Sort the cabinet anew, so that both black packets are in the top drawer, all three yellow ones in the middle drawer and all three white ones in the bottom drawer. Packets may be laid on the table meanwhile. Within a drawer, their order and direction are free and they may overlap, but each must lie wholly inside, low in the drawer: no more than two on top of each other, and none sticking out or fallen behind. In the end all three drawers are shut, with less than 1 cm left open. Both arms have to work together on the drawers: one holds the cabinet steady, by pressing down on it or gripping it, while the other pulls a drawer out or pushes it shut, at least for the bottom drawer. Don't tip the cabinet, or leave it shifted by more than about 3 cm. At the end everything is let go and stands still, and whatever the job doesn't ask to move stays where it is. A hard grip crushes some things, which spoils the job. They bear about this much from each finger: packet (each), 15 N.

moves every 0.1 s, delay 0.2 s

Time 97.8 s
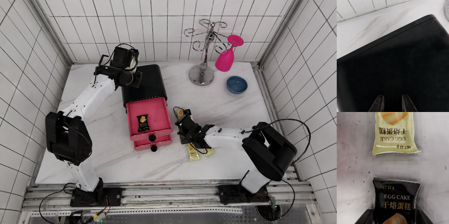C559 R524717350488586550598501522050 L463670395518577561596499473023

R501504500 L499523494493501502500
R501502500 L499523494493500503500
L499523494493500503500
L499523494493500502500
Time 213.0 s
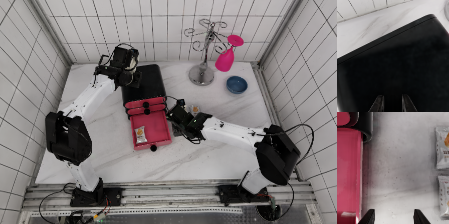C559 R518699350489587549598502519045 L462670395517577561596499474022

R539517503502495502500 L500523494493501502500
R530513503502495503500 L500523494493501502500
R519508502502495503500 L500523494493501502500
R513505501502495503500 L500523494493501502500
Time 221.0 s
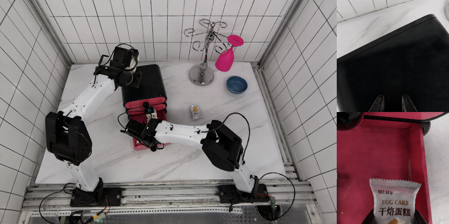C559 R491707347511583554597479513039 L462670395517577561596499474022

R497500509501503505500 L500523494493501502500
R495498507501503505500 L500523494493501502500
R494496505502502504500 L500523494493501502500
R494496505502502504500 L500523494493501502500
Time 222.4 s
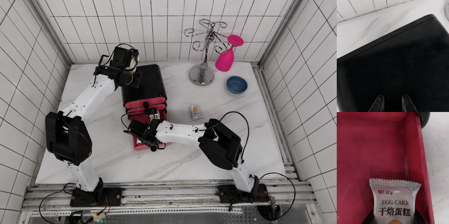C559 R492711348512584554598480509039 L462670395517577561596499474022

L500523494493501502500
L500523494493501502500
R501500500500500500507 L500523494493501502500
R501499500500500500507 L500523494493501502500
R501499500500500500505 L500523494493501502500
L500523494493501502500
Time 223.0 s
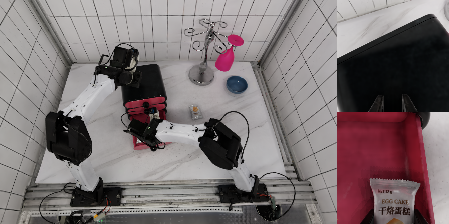C559 R492710348511584554598481509043 L462670395517577561596499474022

R501481500 L500523494493501502500
R501462500 L500523494493501502500
R522453505499497504500 L500523494493501502500
R546451509499495508500 L500523494493501502500
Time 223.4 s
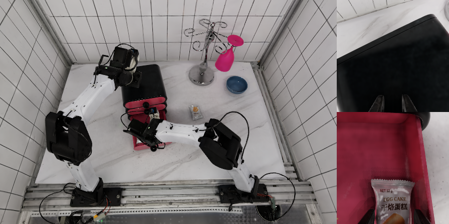C559 R491708349511584554598481509045 L462670395517577561596499474022

R571465515497492512500 L500523494493501502500
R575480521497489516500 L500523494493501502500
R562502530498487515500 L500523494493501502500
R549516536499486513500 L500523494493501502500
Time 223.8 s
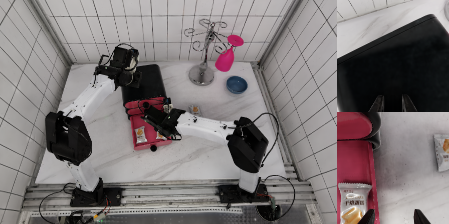C559 R510697353506585552599487509045 L462670395517577561596499474022

R530522541501486510500 L500523494493501502500
R521522542502486508500 L500523494493501502500
R511516538503487506500 L500523494493501502500
R507518533502488505500 L500523494493501502500
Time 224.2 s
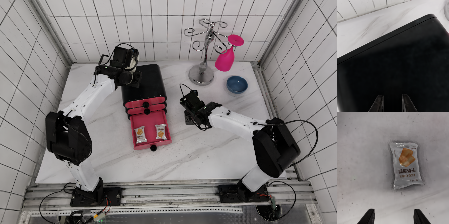C559 R534703368497587549599497511045 L462670395517577561596499474022

R503515522501490504500 L500523494493501502500
R500510516502492504500 L500523494493501502500
R494503509502493504500 L500523494493501502500
R491501505502494503500 L500523494493501502500
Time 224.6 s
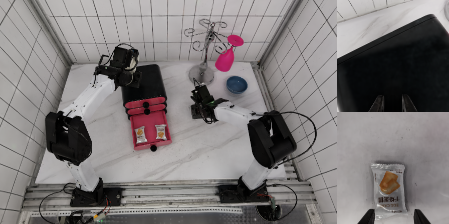C559 R539708377494587549599498516045 L462670395517577561596499474022

R491501502501495503500 L500523494493501502500
R492502501501496503500 L500523494493501502500
R493501501501496503500 L500523494493501502500
R493501501501496503500 L500523494493501502500
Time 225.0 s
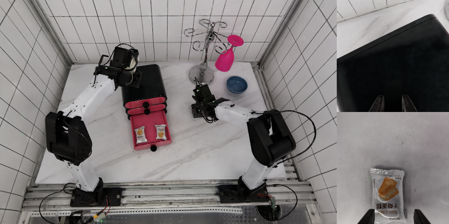C559 R538708378492586550598499519045 L462670395517577561596499474022

R495502499500497502500 L500523494493501502500
R497503498 L500523494493501502500
R499504498 L500523494493501502500
R500503498 L500523494493501502500
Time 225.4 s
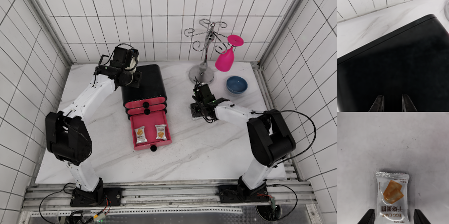C559 R537708378488586550598501521045 L462670395517577561596499474022

R501502498 L500523494493501502500
L500523494493501502500
L500523494493501502500
L500523494493501502500
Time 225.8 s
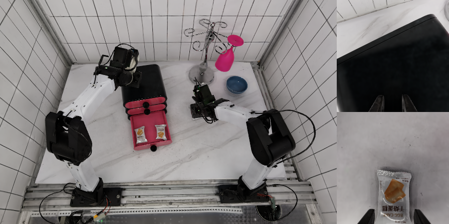C559 R536709378488586549598501522045 L462670395517577561596499474022

L500523494493501502500
R500501502500500500506 L500523494493501502500
R499504503500499500506 L500523494493501502500
R499505503 L500523494493501502500
R499507504 L500523494493501502500
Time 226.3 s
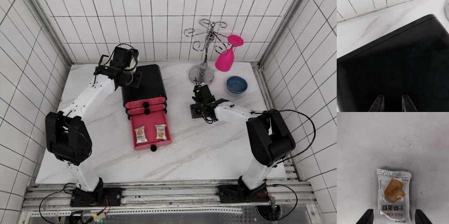C559 R536709378488586549597501522050 L462670395517577561596499474022

R499507505 L500523494493501502500
R499506505501499500500 L500523494493501502500
R499507504 L500523494493501502500
R499507504 L500523494493501502500
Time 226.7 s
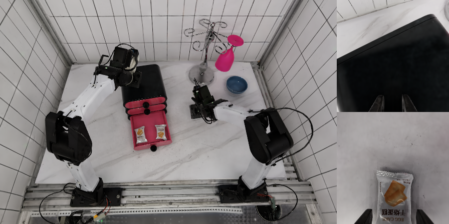C559 R536711378488586549597501523050 L462670395517577561596499474022

R500507504500499500500 L500523494493501502500
R500508503 L500523494493501502500
R500508503 L500523494493501502500
R499507503 L500523494493501502500
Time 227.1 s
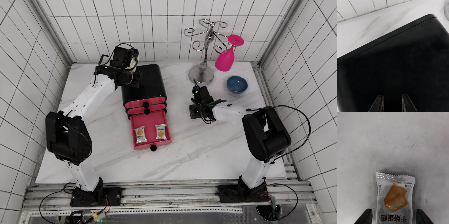C559 R536713379488586549597500524050 L462670395517577561596499474022

R500508502 L500523494493501502500
R500509502500499500500 L500523494493501502500
R500508501 L500523494493501502500
R500509501 L500523494493501502500
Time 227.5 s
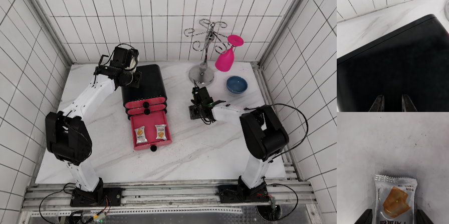C559 R536715380487586549597500525050 L462670395517577561596499474022

R500509501 L500523494493501502500
R500508501 L500523494493501502500
R500506501 L500523494493501502500
R500503501 L500523494493501502500
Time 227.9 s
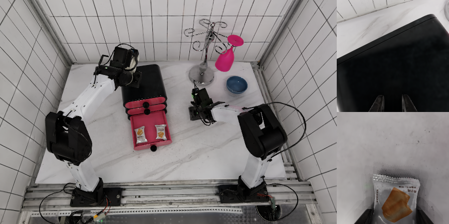C559 R536718380487586549597500525050 L462670395517577561596499474022

R501503500 L500523494493501502500
R501503500 L500523494493501502500
R501503500 L500523494493501502500
R501503500 L500523494493501502500
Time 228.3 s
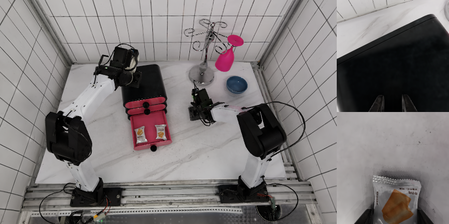C559 R535718380487586550597500525050 L462670395517577561596499474022

R501503499 L500523494493501502500
R500500500500500500500 L500523494493501502500
L500523494493501502500
L500523494493501502500
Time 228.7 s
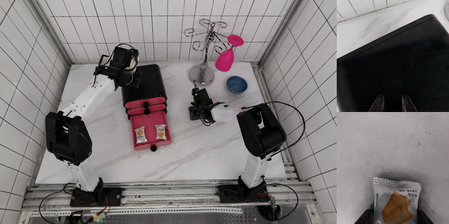C559 R535718380486586550597501525050 L462670395517577561596499474022

L500523494493501502500
R500500500500500500495 L500523494493501502500
R500500500500500500495 L500523494493501502500
R500500500500500500495 L500523494493501502500
R500500500500500500495 L500523494493501502500
R500500500500500500495 L500523494493501502500
L500523494493501502500
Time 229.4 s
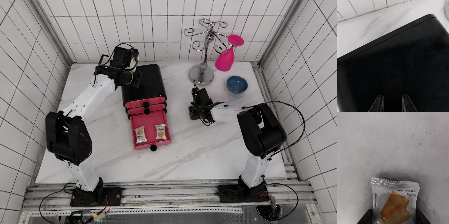C559 R535718380486585550597501525044 L462670395517577561596499474022

L500523494493501502500
L500523494493501502500
L500523494493501502500
L500523494493501502500
L500523494493501502500
L500523494493501502500
L500523494493501502500
L500523494493501502500
L500523494493501502500
L500523494493501502500
L500523494493501502500
R498484497 L500523494493501502500
R496468493 L500523494493501502500
R483454476499501500500 L500523494493501502500
R470441462501503501500 L500523494493501502500
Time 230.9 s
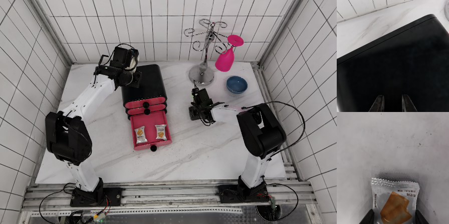C559 R536718379487587548597501525043 L462670395517577561596499474022

R453437453503503502500 L500523494493501502500
R450442448503505502500 L500523494493501502500
R447459454503507501500 L500523494493501502500
R444471461503509501500 L500523494493501502500
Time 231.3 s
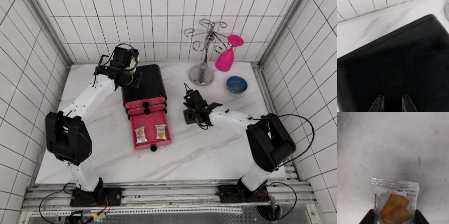C559 R523703364485587548596500529043 L462670395517577561596499474022

R438483473505509501500 L500523494493501502500
R434493483506509502500 L500523494493501502500
R440499489506509501500 L500523494493501502500
R446498492506508502500 L500523494493501502500
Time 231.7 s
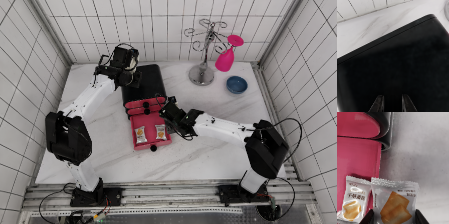C559 R504698353485586549596500528043 L462670395517577561596499474022

R455492495507507503500 L500523494493501502500
R462489497507506503500 L500523494493501502500
R473489498506505502500 L500523494493501502500
R480490499505504501500 L500523494493501502500
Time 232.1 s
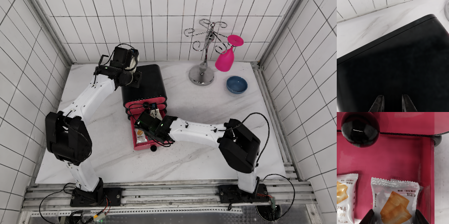C559 R485702348487584552597500525043 L462670395517577561596499474022

R489490500504504501500 L500523494493501502500
R494490501504503501500 L500523494493501502500
R496489500503503501500 L500523494493501502500
R496489500503502501500 L500523494493501502500
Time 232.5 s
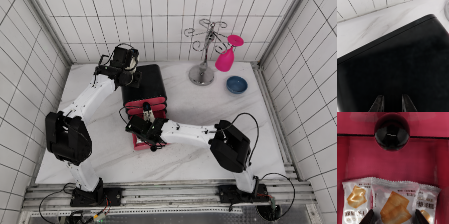C559 R481702347488583554597499523042 L462670395517577561596499474022

R496489500503501501500 L500523494493501502500
R495489500503501501500 L500523494493501502500
R495491500503501501500 L500523494493501502500
R497493500 L500523494493501502500
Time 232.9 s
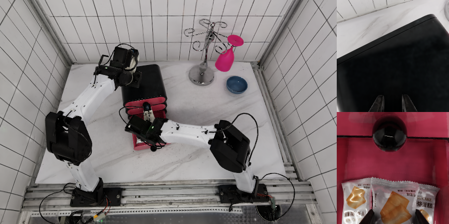C559 R481702347489583555598499522042 L462670395517577561596499474022

R499497500 L500523494493501502500
L500523494493501502500
L500523494493501502500
L500523494493501502500
